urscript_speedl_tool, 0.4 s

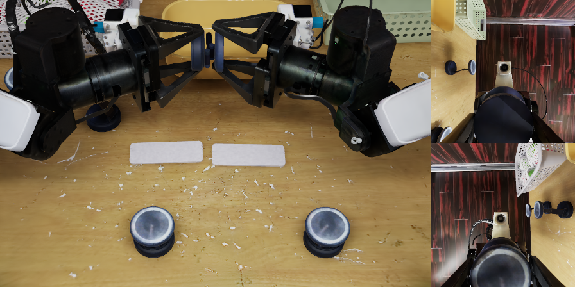R 11 509 574, -90 2 44, 1 100 -2, 61. L -27 508 566, 90 3 43, 2 -100 3, 58. Camera 726, 0 78 63, 100 0 0

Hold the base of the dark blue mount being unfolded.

speedl(in_tool([0.012, 0.002, -0.053, 0.00, -0.08, -0.01]), a=5) # right
rq_move(198) # right
speedl(in_tool([-0.001, -0.002, -0.025, 0.00, -0.03, 0.01]), a=5) # left
rq_move(205) # left
